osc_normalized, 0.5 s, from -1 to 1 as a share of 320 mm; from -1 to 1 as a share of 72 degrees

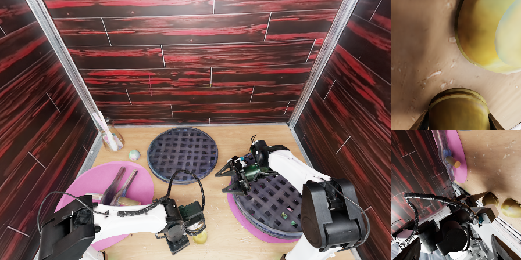R 265 -103 176, -15 92 -35, -33 -38 -86, 77. L 117 68 16, 0 2 -100, -86 -51 -1, 59. Camera -75 -27 796, 70 3 -71, 2 -100 -3

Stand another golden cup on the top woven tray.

[0.000, 0.000, 0.000, 0.000, 0.000, 0.000, -0.62, 0.007, -0.012, 0.140, -0.011, -0.006, 0.001, -0.23]
